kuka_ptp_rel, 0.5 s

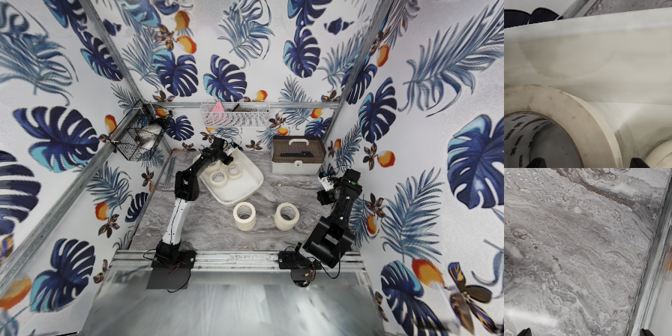R joints -36 77 67 -59 -15 -52, 265 -445 164, 42 0 -91, 28 -95 12, 64. L joints -17 151 140 -39 8 31, 621 89 72, 57 -31 -76, -70 -67 -25, 52. Camera -152 -79 891, 64 1 -77, 1 -100 0

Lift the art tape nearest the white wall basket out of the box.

R: GRIP(65.0)
L: PTP_REL {A1 0.10, A2 0.54, A3 0.57, A4 -0.10, A5 0.06, A6 0.07}
L: GRIP(52.6)
